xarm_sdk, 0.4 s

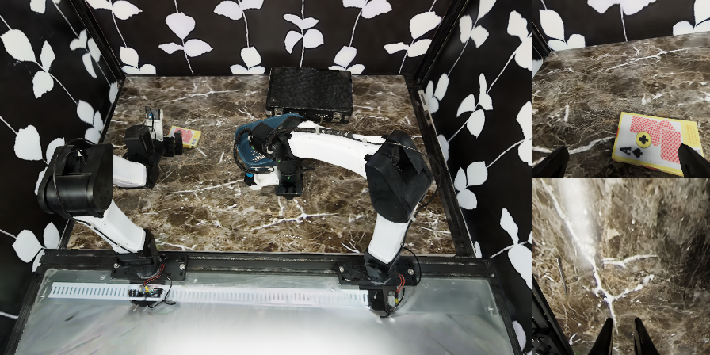R 189 -73 85, -6 -6 -100, 100 -5 -5, 15. L 403 324 80, 92 4 -40, -1 -99 -12, 95. Camera -193 -35 842, 50 3 -87, 3 -100 -2
right.set_servo_cartesian([189.4, -73.0, 85.0, -176.9, 3.7, 87.6])
right.set_gripper_position(132)
left.set_servo_cartesian([402.8, 323.7, 80.5, -162.8, -65.2, -16.5])
left.set_gripper_position(850)

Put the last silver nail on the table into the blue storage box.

right.set_servo_cartesian([94.7, -74.0, 44.7, -179.3, 1.3, 85.3])
right.set_gripper_position(138)
left.set_servo_cartesian([403.0, 323.6, 80.7, -162.8, -65.3, -16.5])
